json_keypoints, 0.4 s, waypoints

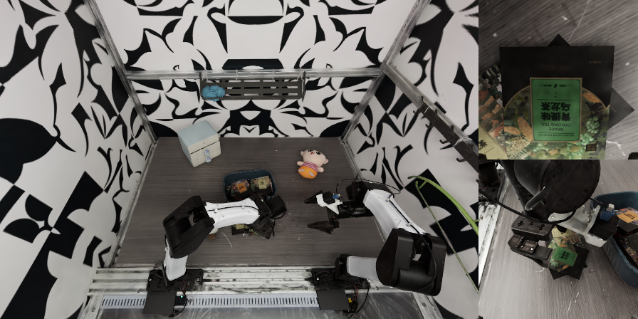R 183 -189 185, 7 91 -40, 100 -8 0, 86. L 192 0 44, 19 0 -98, -47 -88 -9, 87. Camera -124 71 883, 63 -1 -78, -1 -100 0
{"right": {"points": [174.7, -298.1, 232.7, 130.4, -184.2, 184.7, 236.5, -192.8, 184.5]}, "left": {"points": [169.5, 0.1, 161.9, 167.3, -46.2, 39.0, 217.7, 47.0, 49.1]}}

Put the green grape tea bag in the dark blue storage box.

{"right": {"points": [174.6, -298.1, 232.9, 129.6, -184.1, 184.9, 237.0, -192.9, 184.4]}, "left": {"points": [170.0, 8.2, 130.1, 166.4, -38.4, 7.1, 218.6, 55.4, 17.3]}}
